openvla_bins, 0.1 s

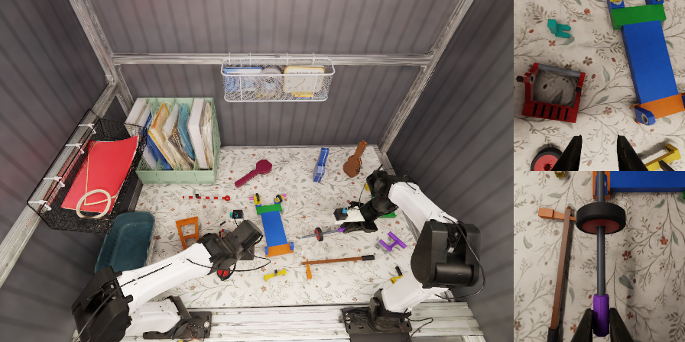R 307 198 846, -49 62 62, -18 -76 63, 13. L -47 247 818, 14 16 98, 99 -3 -14, 31. Camera 894, 0 -63 -78

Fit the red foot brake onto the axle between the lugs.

128 128 128 128 128 128 0 119 126 134 121 129 136 87
